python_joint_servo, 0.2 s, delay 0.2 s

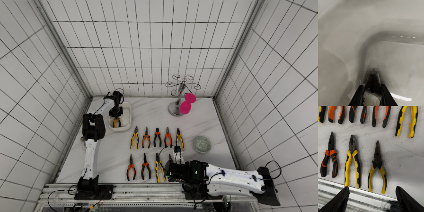R joints 77 51 38 -60 22 66, 102 -146 115, 43 20 -88, 16 -98 -14, 75. L joints -6 145 125 -62 -12 -19, 526 284 18, 18 18 -97, 24 -96 -14, 25. Camera -116 -55 899, 65 0 -76, 0 -100 0
right.servo_j([1.346, 0.890, 0.666, -1.048, 0.386, 1.158])
right.gripper.move(0.075)
left.servo_j([-0.113, 2.526, 2.188, -1.074, -0.205, -0.327])
left.gripper.move(0.025)

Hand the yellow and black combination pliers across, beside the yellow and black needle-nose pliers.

right.servo_j([1.126, 0.839, 0.667, -0.911, 0.236, 0.966])
right.gripper.move(0.076)
left.servo_j([-0.118, 2.432, 2.132, -1.043, -0.207, -0.365])
left.gripper.move(0.000)
